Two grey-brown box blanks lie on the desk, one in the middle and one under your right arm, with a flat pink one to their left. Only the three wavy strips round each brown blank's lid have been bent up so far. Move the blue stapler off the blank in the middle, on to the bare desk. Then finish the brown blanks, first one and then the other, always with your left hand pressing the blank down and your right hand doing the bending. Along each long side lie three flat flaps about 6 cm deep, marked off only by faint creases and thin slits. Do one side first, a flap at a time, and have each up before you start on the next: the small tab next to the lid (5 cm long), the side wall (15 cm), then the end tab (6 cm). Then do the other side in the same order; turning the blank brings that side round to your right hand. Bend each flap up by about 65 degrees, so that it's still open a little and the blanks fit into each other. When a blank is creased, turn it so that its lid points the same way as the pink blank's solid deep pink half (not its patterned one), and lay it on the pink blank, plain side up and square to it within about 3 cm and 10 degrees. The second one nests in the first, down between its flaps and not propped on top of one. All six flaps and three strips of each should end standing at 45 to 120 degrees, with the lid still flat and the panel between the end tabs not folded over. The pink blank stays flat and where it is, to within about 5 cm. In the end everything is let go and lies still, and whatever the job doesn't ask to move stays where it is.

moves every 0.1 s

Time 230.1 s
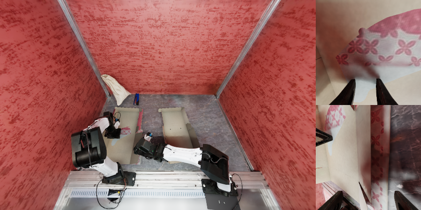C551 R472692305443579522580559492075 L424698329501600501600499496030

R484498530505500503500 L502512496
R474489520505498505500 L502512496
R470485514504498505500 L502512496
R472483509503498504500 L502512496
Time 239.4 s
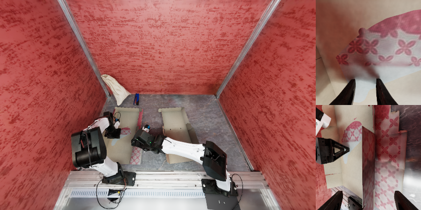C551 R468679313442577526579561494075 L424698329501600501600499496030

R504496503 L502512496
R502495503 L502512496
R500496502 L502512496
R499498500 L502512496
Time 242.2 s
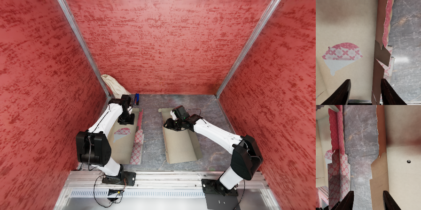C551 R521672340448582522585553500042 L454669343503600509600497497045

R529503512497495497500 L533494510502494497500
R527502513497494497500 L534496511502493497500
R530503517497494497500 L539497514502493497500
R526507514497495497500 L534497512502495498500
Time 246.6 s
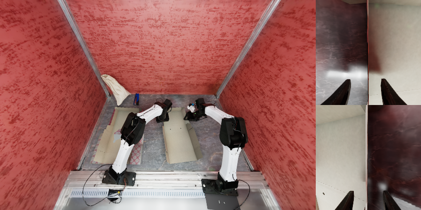C551 R565696368456589514590543509042 L514695364509597521599489510045

R501499502
R501499502
R501498502
R501498502
R501498502
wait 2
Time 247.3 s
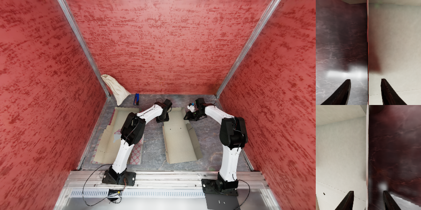C551 R565696369456589514590543509042 L514695364509597521599489510045

hold
hold
R500500500500500500482 L501500500500500500480
R500500500500500500482 L503500500500499500480
R500500500500500500466 L503500499500499500465
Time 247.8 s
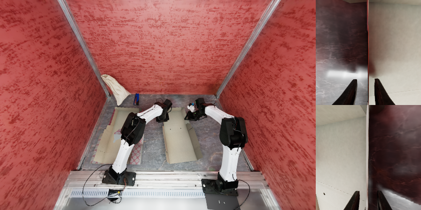C551 R565696369456589514590543509016 L514695364508597521599489510016

R500500500500500500475 L503499500500499500475
R500500500500500500492 L502497501501500500493
L502497501
L502496502
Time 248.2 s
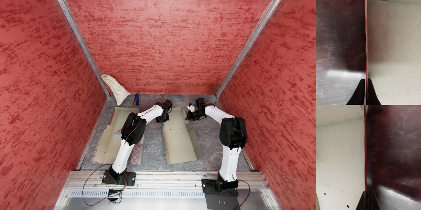C551 R565696369456589514590543509002 L514696364508598520599490510002

L502496502
R500501500500500497498 L502497502
R500500500501500495498 L502496502
R499500500501500489499 L502496502
R498499500502500484498 L502497502
R497499499503500478498 L501498502
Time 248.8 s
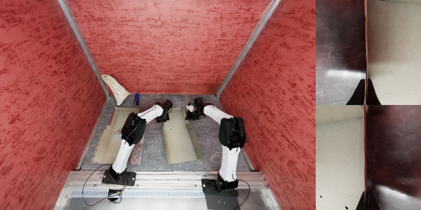C551 R565696369462591515592537510002 L514695364508598520599490511002

R496499498503501474498 L502498501
R496499496503501473498 L502498501
R496499496502501474498 L502498501
R497499496502501480498 L502498501
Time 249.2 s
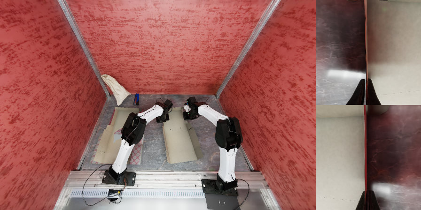C551 R564695369488598519599510512002 L514695364506598521599491511002

R499499497501501485499 L503498501
R500502497500501491498 L504498501
R500501498500501494498 L503499501
R500500498500501497540 L503499501
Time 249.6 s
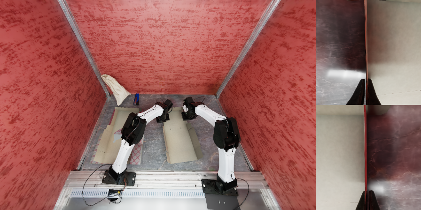C551 R564695369497598520599501512008 L514695364507597521599490510002

R499499498500501498540
R499493495500501500534
R501486492501501501510 L498501499
R504475483504502505505 L497501499
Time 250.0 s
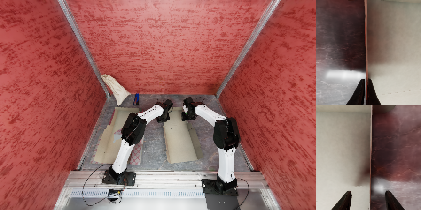C551 R564695368497598518599501512049 L515695364509597522599489509002

R507465474507502508500 L497501499
R506464479508502508500 L497501499
R506464482512503511500 L497501499
R508472479514504513500 L497501499
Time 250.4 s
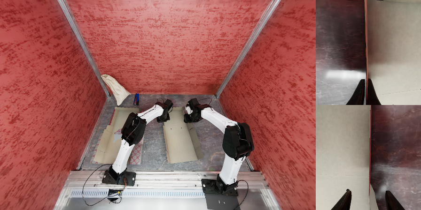C551 R566687358490597522599507511049 L516695364509597522599489509002

R509481473511504513500 L497501498
R507482473513503514500 L498501498
R504482477516503516500 L498501498
R504486477515503515500 L498501498
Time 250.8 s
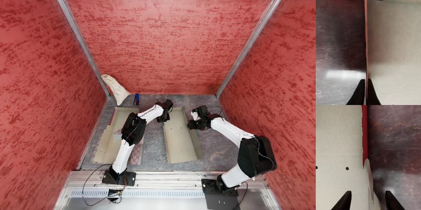C551 R570686345480594529598519508049 L516695364509597522599489509002

R503489479514503515500 L498501498
R500492485514502514500 L498501498
R499496484513502512500 L498501498
R499496489512502510500 L498501499
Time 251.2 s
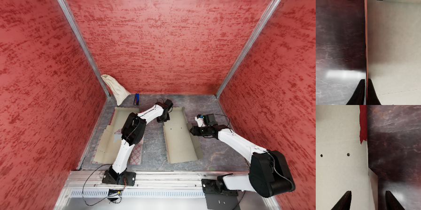C551 R571687336470589536595529508049 L515695364509597522599489510002

R498495494511501508500 L498501499
R498495498510501507500 L499500499
R498496498509501506500
R499497498508501505500
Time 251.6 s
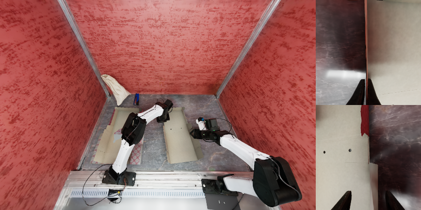C551 R571689333466585540594533509049 L515695364508597521599489510002

R499496498507502505500
R500496499507502504500
R499497499506501504500
R499498500506501503500
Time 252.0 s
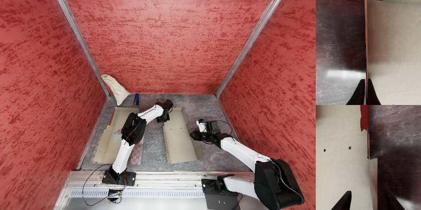C551 R571690331464584541593535509049 L515695364508597521599489510002

R499497501506501503500
R500495502506501502500
R500493503505501502500
R500492503505501502500
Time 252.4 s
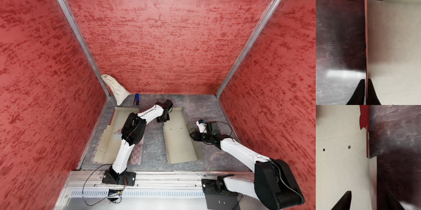C551 R571691331464583542593536509049 L515695364508597521599489510002

R500492503505501502500
R500492503505501502500
R500494503504501501500
R500497501
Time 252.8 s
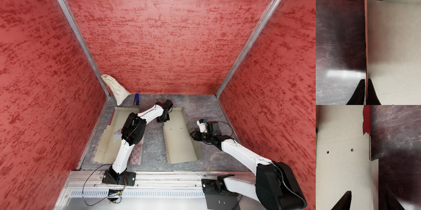C551 R571689332463581545593537510049 L515695364508597521599490510002

hold
hold
hold
hold
hold
